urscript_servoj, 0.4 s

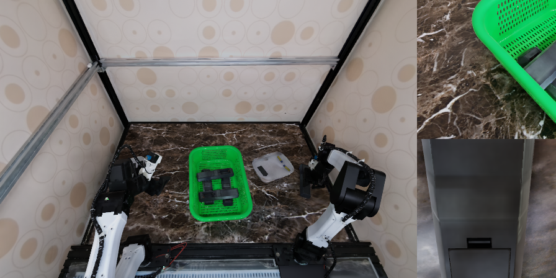R joints -24 103 67 -56 0 -6, 281 -431 48, -3 1 -100, -30 -95 0, 37. L joints 6 45 44 -41 31 26, 247 244 225, 69 -45 -57, -55 -83 -1, 74. Camera -129 65 881, 65 -1 -76, -1 -100 1
servoj([-0.4201, 1.7940, 1.1760, -0.9702, 0.0061, -0.1128]) # right
rq_move(153) # right
servoj([0.1081, 0.7795, 0.7627, -0.7168, 0.5438, 0.4539]) # left
rq_move(53) # left

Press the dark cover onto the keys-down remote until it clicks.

servoj([-0.4191, 1.7713, 1.1721, -0.9325, -0.0004, -0.1203]) # right
rq_move(163) # right
rq_move(52) # left
